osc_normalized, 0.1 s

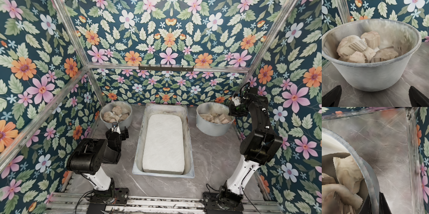R 457 -423 220, 42 6 -90, -8 -99 -10, 8. L 376 344 105, 93 25 -26, 24 -97 -5, 92. Camera -118 34 865, 69 2 -72, 4 -100 1

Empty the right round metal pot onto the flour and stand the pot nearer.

[-0.019, 0.030, 0.026, -0.001, -0.012, 0.008, 1.00, 0.000, 0.000, 0.000, 0.000, 0.000, 0.000, -1.00]
